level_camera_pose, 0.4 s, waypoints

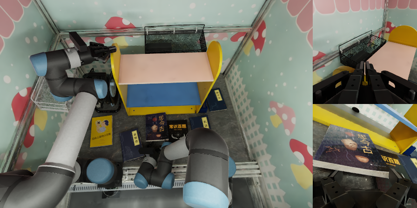R 29 1017 283, 34 43 84, 87 -47 -11, 85. L -191 519 560, 75 29 60, 62 1 -78, 4. Camera 1075, 1 88 48, 100 -1 0
R507754321534543584587453489085 L452630390575529560562501422004

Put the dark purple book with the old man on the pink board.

R505751324516540590556421525071 L452631390575530559562500422004
